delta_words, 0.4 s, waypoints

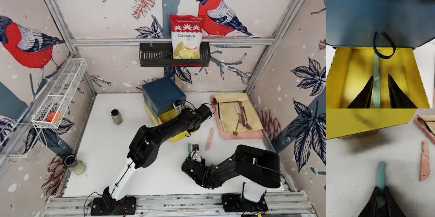R 164 871 376, -7 54 84, 100 1 8, 18. L 95 743 539, -27 69 66, 89 -8 45, 29. Camera 883, 0 77 64, 100 -1 0

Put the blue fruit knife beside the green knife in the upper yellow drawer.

R right 3 down 2 near 5 tipnear 1 tipright 1 close 18 L left 1 up 50 near 42 tipaway 2 cw 1 tipleft 2 close 1
